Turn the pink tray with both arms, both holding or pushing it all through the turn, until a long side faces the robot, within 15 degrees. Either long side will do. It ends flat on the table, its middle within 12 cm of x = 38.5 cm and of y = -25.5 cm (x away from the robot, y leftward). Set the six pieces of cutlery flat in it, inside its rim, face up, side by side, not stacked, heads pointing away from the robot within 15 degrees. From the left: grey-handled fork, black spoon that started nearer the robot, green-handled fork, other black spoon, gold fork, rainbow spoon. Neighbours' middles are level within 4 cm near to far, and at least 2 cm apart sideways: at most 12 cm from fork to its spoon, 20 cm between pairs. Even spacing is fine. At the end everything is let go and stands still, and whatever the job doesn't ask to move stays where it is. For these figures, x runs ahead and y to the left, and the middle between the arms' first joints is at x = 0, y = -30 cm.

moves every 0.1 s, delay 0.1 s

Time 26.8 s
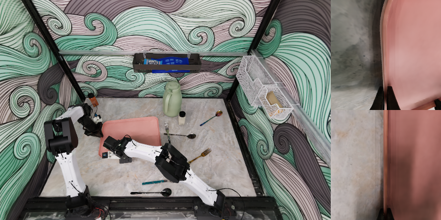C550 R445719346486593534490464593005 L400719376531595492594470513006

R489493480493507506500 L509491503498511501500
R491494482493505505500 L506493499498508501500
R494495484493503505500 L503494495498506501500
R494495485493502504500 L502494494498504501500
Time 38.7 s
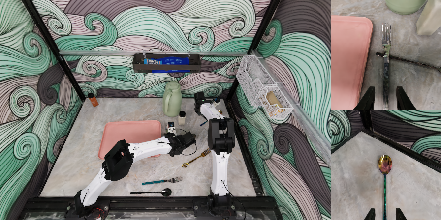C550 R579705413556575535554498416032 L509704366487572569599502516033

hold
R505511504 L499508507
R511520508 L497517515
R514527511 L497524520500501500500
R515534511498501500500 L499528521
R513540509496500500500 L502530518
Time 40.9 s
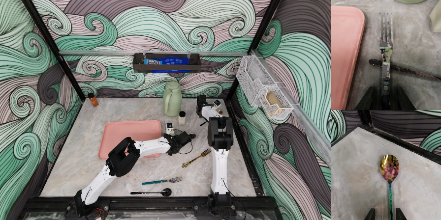C550 R584717418556575536553501415032 L508718374488571569599502515033

R502507497 L499504499
R501505497 L499503499
R500505497 L499503499
R500504497 L499503499
R500504498 L499503499
R501504497 L499503499
R500504498 L499503499
R500504498 L499503499
R500504498 L499503499
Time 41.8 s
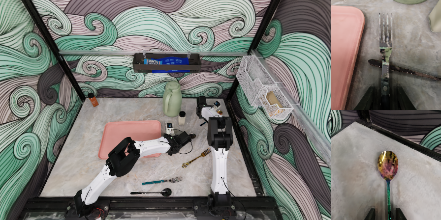C550 R585719418556575535553500415033 L508718374488571569599501515033

R500504497 L499503499
R500504497 L499503499
R500504498 L499503499
R500504498499500500467 L499503499499501500467
R500503498500500500467 L499503499499501500467
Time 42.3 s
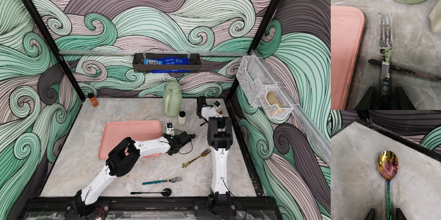C550 R585719418556575535553500415023 L508718375489571569599501515023

R500503497499500500487 L498503499499501501487
R500503497 L497503498499500501490
R500503496 L497503498499500501490
R500503497 L497503498499500501490
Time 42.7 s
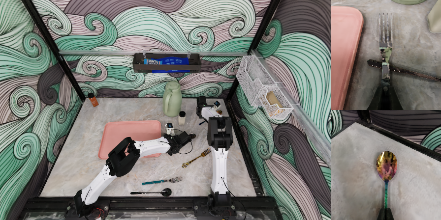C550 R585719419556575536553500415004 L508718375489571570599501515011

R500491497 L497493498
R500479497 L497483498
R498466496 L497472498
R496453495 L498461499
R483442492 L496449500
R472432490506499500497 L494439502502500497490
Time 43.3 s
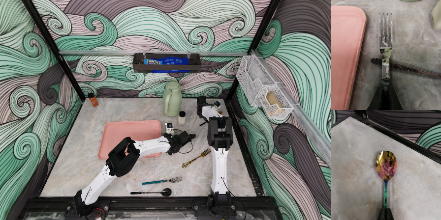C550 R585719415556577529553493416004 L507718373486573567599505514011

R475434496509500500497 L497441504504500495490
R467437495512497500497 L491438505506500494490
R465447490512496499497 L486437505507500493490
R462453484512495499497 L478439504507501493490
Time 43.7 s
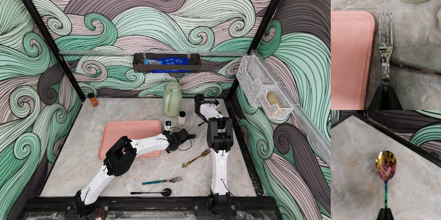C550 R579711409555579526555490417004 L503713373484575564599509514011

R468454493513496499497 L484445505507501493490
R468454495515494500497 L483451507508501492490
R468455494516493500496 L482457507508501491490
R464458487515492500497 L474462505508501492490
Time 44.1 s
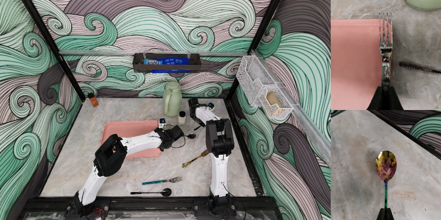C550 R570710399553580527560487421004 L493708372484576563599510514011

R467457497517493501496 L482460508509501491490
R465458499517492501497 L484458510510501490490
R466460496517492502497 L484458510510502490490
R461462490516491502497 L478461507510502490490
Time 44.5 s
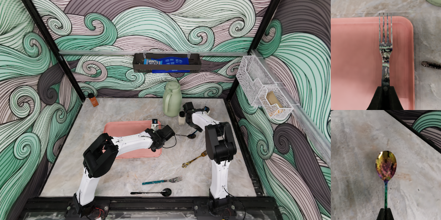C550 R561709391551580532567487427004 L483708371483576562599511513011

R466462496516492502497 L484460509510502491490
R465461497517492503497 L485460510510502490490
R465463495517492503497 L485461511511502491490
R461465488516491503497 L477464508510502491490
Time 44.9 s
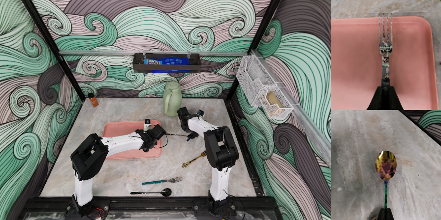C550 R553708383547580537574487434004 L473708370485577562599510512011

R465464495516493504497 L483463510510502492490
R465464495516493504497 L484463511511502491490
R465465494515493504497 L484463511511502491490
R460467487515491504497 L477466509510502492490
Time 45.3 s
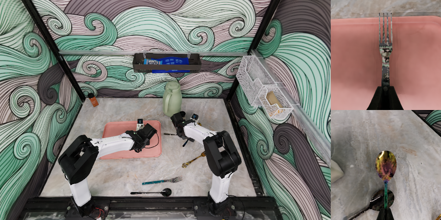C550 R544707376543580542580488441004 L463707370486577562599509512011

R466467492515493504497 L483465511511502493490
R464467496514493505497 L483464512511502493490
R460467501514492505497 L482465511511503493490
R452468499514490505497 L476466510511503493490
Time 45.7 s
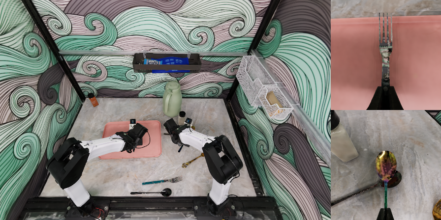C550 R534707369538580547586489450004 L453707369487578561599508511011

R459468502513491505497 L482466511511502493490
R459468509513491505497 L484466512512503493490
R457469516513491506497 L483467512512503493490
R448469521513488506497 L476468510512503494490
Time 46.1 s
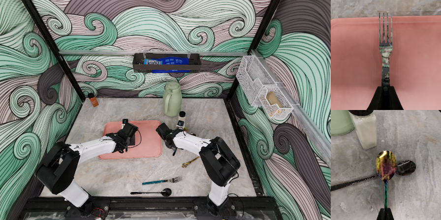C550 R524707366532580551591490459004 L443707368488578561599507511011

R451470520512489506497 L481467512512502494490
R449472521511488506497 L483466513512503495490
R447471522511487506497 L482467514512504495490
R439472524510485507497 L475468512512504495490
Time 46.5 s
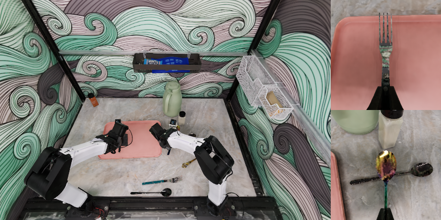C550 R513706368527579555594490468004 L434707368489579560599506511011

R446472520510487508497 L480468512513503495490
R446472519510487508497 L484472513513504496490
R444472519510486508497 L484477514513505496490
R437472522510484508497 L479481514513505497490
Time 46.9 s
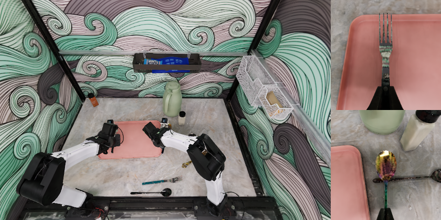C550 R502707371520580557597490480004 L424708367491580560599504510011

R444472519509486508497 L482478515514503497490
R449481517509488509497 L492482517515504497490
R454489515509489509497 L500486520516504497490
R455495515509490509497 L501490520515503498490
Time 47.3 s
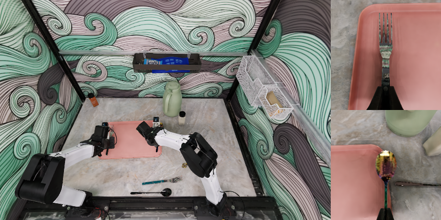C550 R491710374513580559599491491004 L417713365493580559600502509011

R456492515510491509497 L500491520514502498490
R461487514511493510497 L501487521514501499490
R466481515511495511497 L502486518513501499490
R471483512510496510497 L503488515511501499490
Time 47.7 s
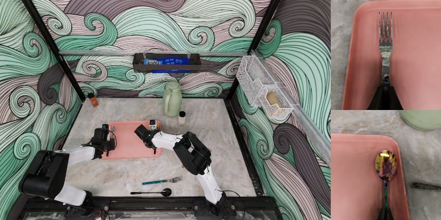C550 R486717375509580559600491497004 L416717367494578562600501508011

R475486509509497509497 L502489513509501499490
R477489507508497508497 L502489511508501499490
R479491505507497507497 L501490509507500499490
R481493503506497506497 L501492507506500499490
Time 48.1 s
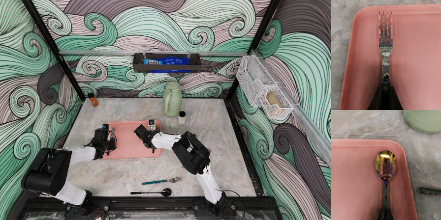C550 R484718377506578562600494497004 L416717368495575566600501507011

R482495502505497505497 L501494506505500499490
R483497500504496504497 L501495505505500500490
R484496499503496504497 L501495504504500500490
R485496499502496504497 L501494503503500500490
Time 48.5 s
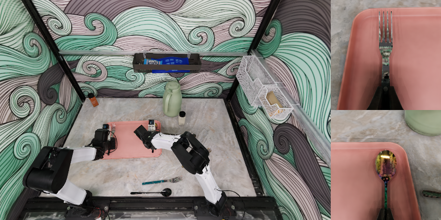C550 R483718378505576564600496497004 L416718370495574568600500507011

R485496498502497504497 L501493502
R485496498502497504497 L501493501
R485496498502497504497 L501493501
R485496498502497504497 L501493501
R485496498502497504497 L501493501
R485496498502497504497 L501494501
R485496498502497504497 L501494501
R485496498502497504497 L501494501
